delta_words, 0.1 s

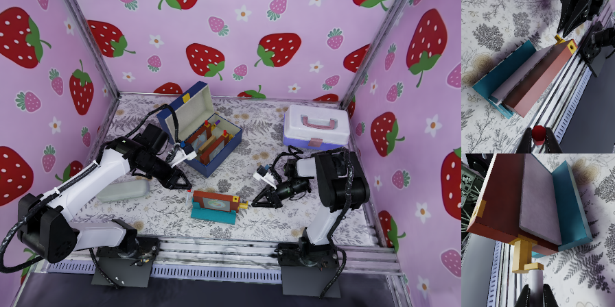R 97 841 349, -88 40 -25, 12 71 69, 12. L -132 730 363, 67 73 -12, 50 -56 -66, 11. Camera 911, 1 83 56, 100 -1 0

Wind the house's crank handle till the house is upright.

R left 6 up 11 away 4 tipaway 2 cw 1 tipleft 3 close 4 L right 30 up 24 near 6 tipaway 10 cw 11 tipright 10 close 11
